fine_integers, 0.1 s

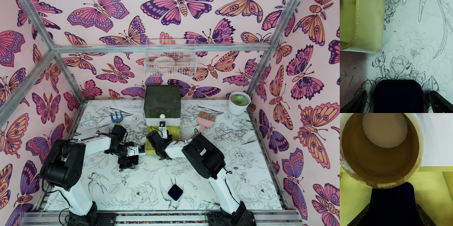R 430 -2 24, 81 -3 -59, -3 -100 1, 58. L 292 158 14, 3 -42 -91, -100 -6 0, 86. Camera -119 -44 907, 64 0 -77, -1 -100 -1
42998,-245,2389,27831,-283,14076,5805,29225,15836,1424,20501,-19280,4500,8620

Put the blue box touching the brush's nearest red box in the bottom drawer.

43314,-87,2384,27974,-109,14176,6909,28516,15749,229,20565,-19150,4291,4612
